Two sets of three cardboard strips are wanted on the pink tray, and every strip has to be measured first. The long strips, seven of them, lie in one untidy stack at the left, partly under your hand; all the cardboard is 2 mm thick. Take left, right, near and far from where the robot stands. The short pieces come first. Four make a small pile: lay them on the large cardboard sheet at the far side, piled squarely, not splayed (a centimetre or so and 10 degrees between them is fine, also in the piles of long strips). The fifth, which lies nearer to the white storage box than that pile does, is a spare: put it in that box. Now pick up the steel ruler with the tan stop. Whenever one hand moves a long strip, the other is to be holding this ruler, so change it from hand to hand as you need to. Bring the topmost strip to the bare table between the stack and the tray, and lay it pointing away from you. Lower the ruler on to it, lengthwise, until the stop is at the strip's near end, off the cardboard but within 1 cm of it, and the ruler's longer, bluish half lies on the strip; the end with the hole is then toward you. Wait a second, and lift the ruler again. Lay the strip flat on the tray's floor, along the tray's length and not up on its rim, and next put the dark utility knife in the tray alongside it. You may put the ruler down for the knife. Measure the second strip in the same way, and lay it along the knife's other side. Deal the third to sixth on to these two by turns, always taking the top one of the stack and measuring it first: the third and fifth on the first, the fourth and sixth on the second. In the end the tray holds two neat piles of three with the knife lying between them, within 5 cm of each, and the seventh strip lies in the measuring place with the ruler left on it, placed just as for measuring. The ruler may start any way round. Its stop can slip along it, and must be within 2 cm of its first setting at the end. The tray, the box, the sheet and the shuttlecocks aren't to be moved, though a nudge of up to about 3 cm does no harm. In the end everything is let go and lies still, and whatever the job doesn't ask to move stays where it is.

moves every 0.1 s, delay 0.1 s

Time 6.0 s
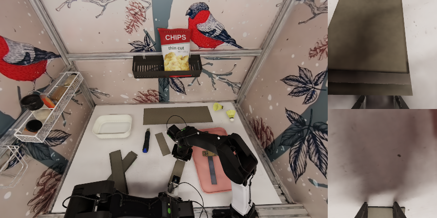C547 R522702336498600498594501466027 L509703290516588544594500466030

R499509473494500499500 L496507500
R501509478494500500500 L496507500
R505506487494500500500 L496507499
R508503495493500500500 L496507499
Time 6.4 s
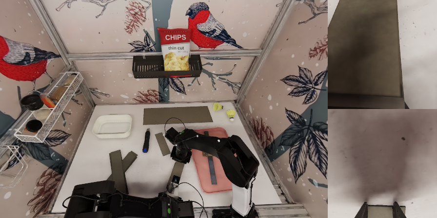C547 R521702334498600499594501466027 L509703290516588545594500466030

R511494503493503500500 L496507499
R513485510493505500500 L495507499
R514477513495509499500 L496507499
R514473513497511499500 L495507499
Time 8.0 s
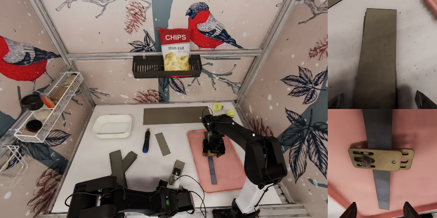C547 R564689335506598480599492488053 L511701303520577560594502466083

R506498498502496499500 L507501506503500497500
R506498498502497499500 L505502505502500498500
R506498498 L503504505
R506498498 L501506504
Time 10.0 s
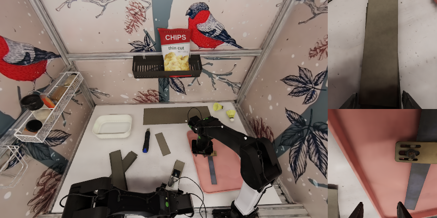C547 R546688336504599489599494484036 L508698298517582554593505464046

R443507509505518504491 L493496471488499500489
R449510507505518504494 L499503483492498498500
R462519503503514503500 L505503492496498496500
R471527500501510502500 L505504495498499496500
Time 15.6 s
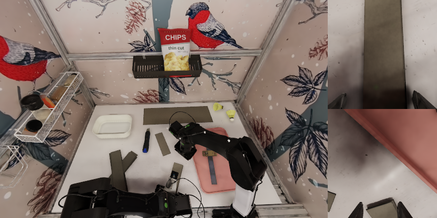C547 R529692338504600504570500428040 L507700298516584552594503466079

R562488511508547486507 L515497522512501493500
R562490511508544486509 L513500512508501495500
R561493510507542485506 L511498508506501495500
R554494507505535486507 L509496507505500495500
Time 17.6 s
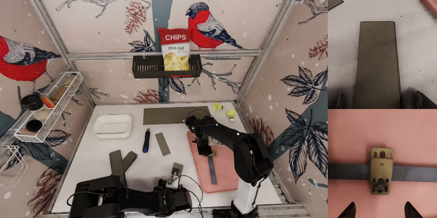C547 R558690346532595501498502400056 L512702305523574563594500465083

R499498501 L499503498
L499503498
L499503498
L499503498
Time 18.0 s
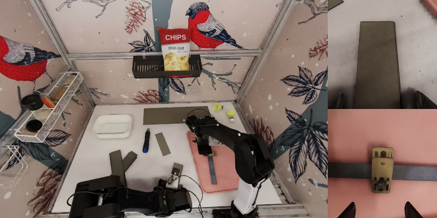C547 R558690346531595502498503400056 L512702305523574563594500465083

L499503498
L499503498499500501460
L499503498499500501460
L499503498499500501473
L499503497498501501487
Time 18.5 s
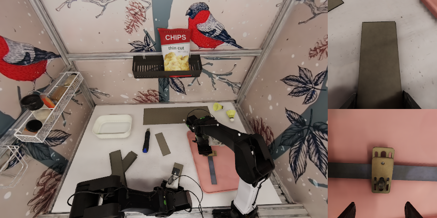C547 R558690346531595502497503400056 L512702306523574563594500465050

L499503497498501501487
L499503497498501501487
L499493497
L499484497
L498463500
L498443503
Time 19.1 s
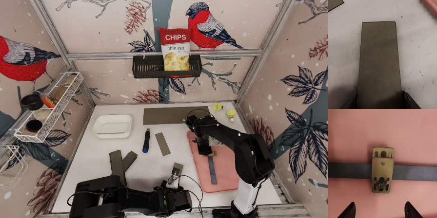C547 R558690346531595502497503400056 L511702305522575562594502465050

L496439525500503498490
L496442545503505496490
L491459561504507496490
L492471566505511497490
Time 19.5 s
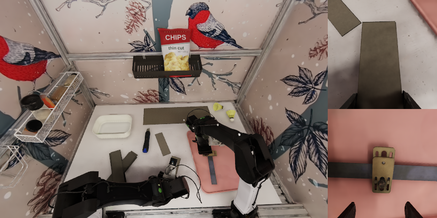C547 R558690346531595502497503400056 L505690317520577560594502466050

L497476566506514495490
L500476566507516493490
L504474568508517492490
L506475570509517492490
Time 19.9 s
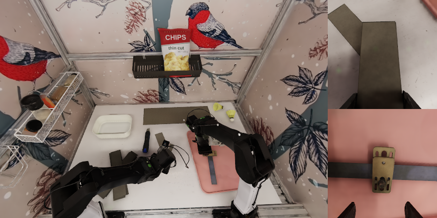C547 R558690346531595502497503400056 L498690335522579558592502462050

L508474572509517493490
L510468575511517491490
L510464578512517491490
L508464578513516491490
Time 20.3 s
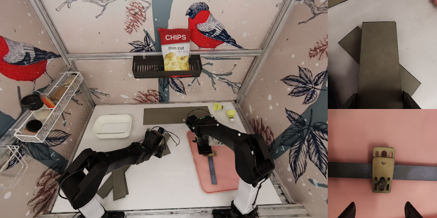C547 R558690346531595502497503400056 L492693356528579554588500453050

L505466578512516492490
L504467577512516493490
L502468575512515494490
L500470572511515495490
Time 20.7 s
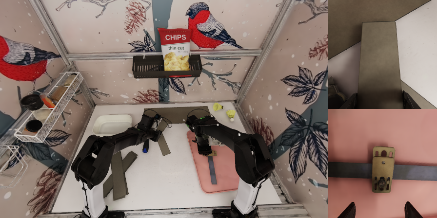C547 R558690346531595502497503400056 L488691380537576553584498446050

L500472565510514495490
L500473560509513496490
L500474554508512496490
L500474551508512497490
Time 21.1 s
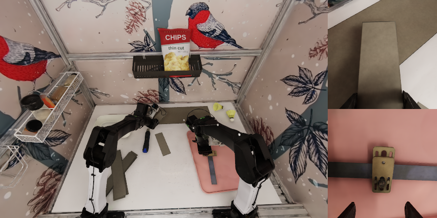C547 R558690346531595502497503400056 L485690401544573553579497439050

L500475543507511497490
L500477536507510498490
L502480525506508498490
L504482519505507498490
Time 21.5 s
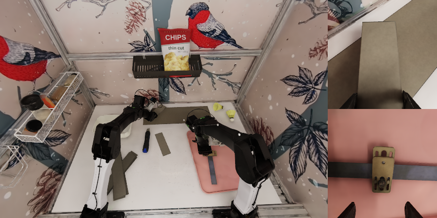C547 R558690346531595502497503400056 L482690414548572551574497433050

L505484513504506499490
L504485513504505500490
L503490509503504502490
L502494507502503503490
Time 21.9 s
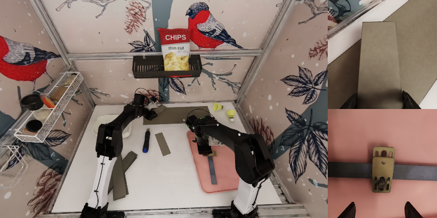C547 R558690346531595502497503400056 L482693417549574546572496431050

L502496504502502503490
L502495505502502503490
L502489507505501502490
L503483510507501501490
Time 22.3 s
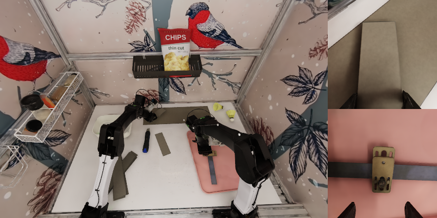C547 R558690346531595502497503400056 L481699415547578541571494430050

L504478511508501500490
L504478511508501500490
L504478511508501500490
L504478511508501500490
L505478511508501500490
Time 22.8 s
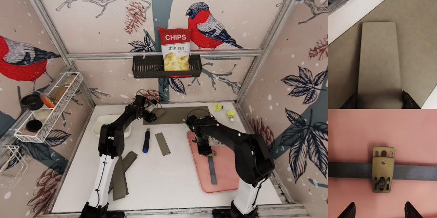C547 R558690346531595502497503400056 L481699415547578541571495430050

L504480509507500499490
L502486507505500499490
L501490504
L501491502
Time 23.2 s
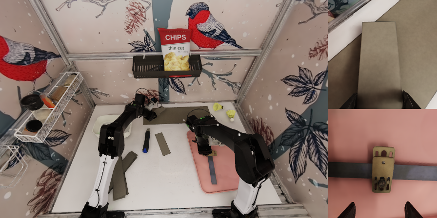C547 R558690346531595502497503400056 L481696418547576545571498429050

L501492501
L501492501
L501493501
L500493500
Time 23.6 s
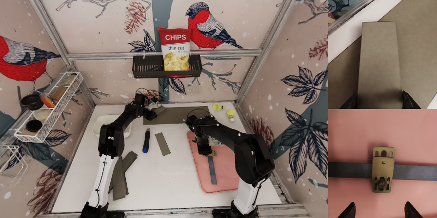C547 R558690346531595502497503400056 L481695418547576545571499429050

L500494500
L500494500
L500494500
L500495500
L500497500
hold
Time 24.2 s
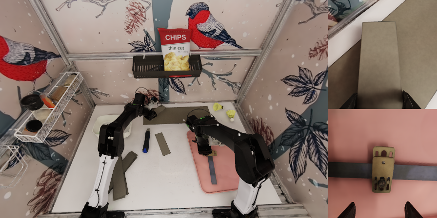C547 R558690346531595502497503400056 L481693418547575546571499429050

hold
L500502499
L500502499
hold
L500506498
L500510498
L500514497
L500517496
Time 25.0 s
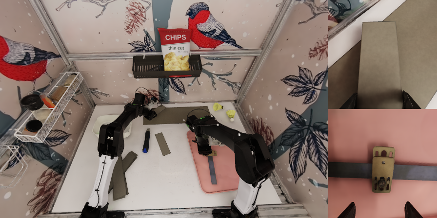C547 R558690346531595502497503400056 L481694418547575547571499429050

L500515497
L501512499
L501508500
L501509500
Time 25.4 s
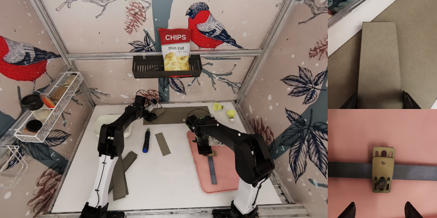C547 R558690346531595502497503400056 L481698418547575546571499429050

L501511498
L501510498
L501509498
L500509498
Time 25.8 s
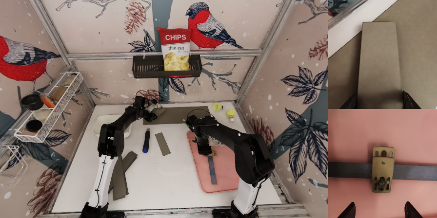C547 R558690346531595502497503400056 L481699418547574547571500429050

L500509497
L500509497
L500510497498500501516
L500508497498500500516
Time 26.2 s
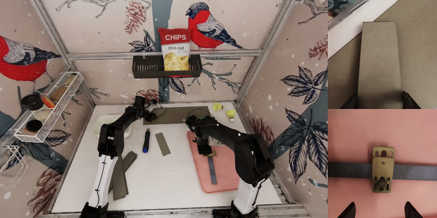C547 R558690346531595502497503400056 L481699418547574547571500429051

L500507498498500500512
L500507497
L500506498
L500506498
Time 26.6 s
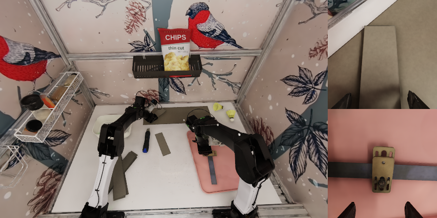C547 R558690346531595502497503400056 L481699418547575547571500429065

L500497497
L500487496
L501472492
L503456489
L508453479498489501500
L512457469495478501500
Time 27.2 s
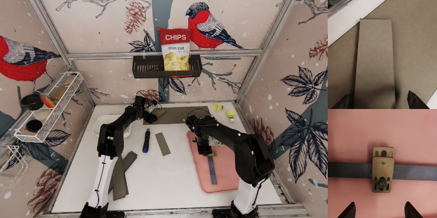C547 R558690346531595502497503400056 L481697415546577544571497430065

L514474457491470502506
L515490455489465503506
L509501456488461504506
L503505458488459504500
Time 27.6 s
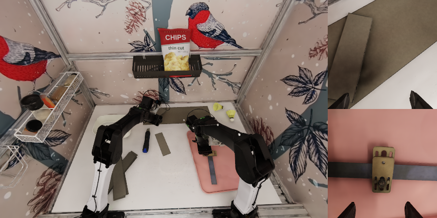C547 R558690346531595502497503400056 L489689399534582545585494448071

L499503456488457504500
L498500454488457505500
L499498452488457505506
L499499450488457506506
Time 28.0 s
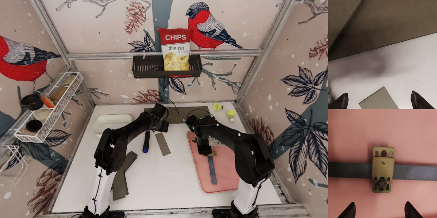C547 R558690346531595502497503400056 L495692384515589542598492481074

L496499454488460506505
L495496460490462506500
L492502470492468505500
L490513473492473506500
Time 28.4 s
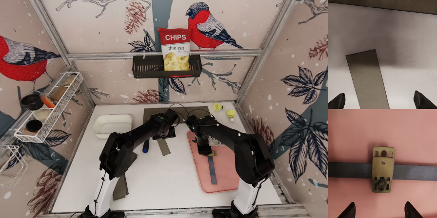C547 R558690346531595502497503400056 L500690369500594534598493518080

L487527481494481507500
L488534489496488507500
L488534493497493507500
L489531496497496507500
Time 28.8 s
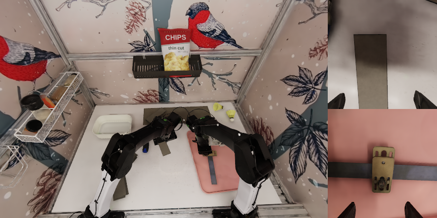C547 R558690346531595502497503400056 L499694365495595530595495531080

L491525499498497506500
L491522500499498506500
L491522499499498506500
L490523498498498507500
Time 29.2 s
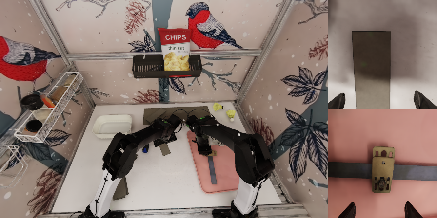C547 R558690346531595502497503400056 L499698365495595530595495532080

L490521498498498507500
L490518498498498507500
L489516497498498507500
L489515497498498507500
